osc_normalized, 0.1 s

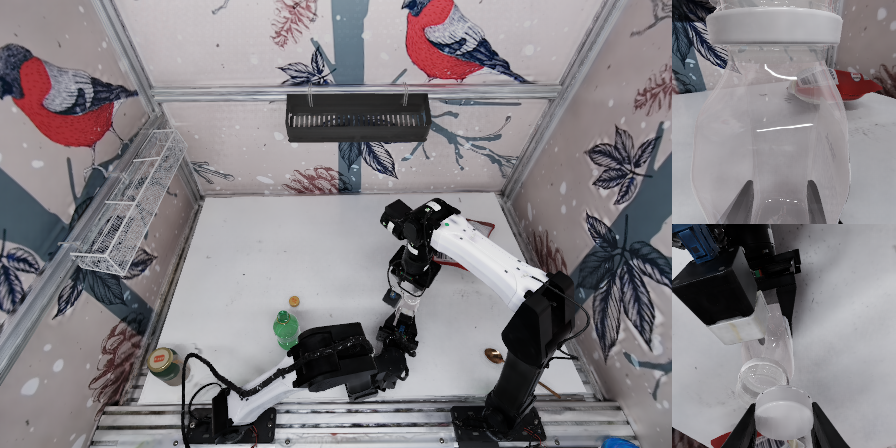R 272 -117 175, -2 -2 -100, 61 79 -2, 39. L 254 -123 50, 92 -40 -1, -40 -92 -2, 39. Camera -129 63 888, 64 0 -77, -1 -100 0

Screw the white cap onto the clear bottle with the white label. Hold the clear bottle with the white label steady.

[-0.016, -0.009, 0.003, -0.002, 0.001, 0.011, 1.00, 0.001, 0.003, 0.000, 0.000, 0.000, 0.000, 1.00]
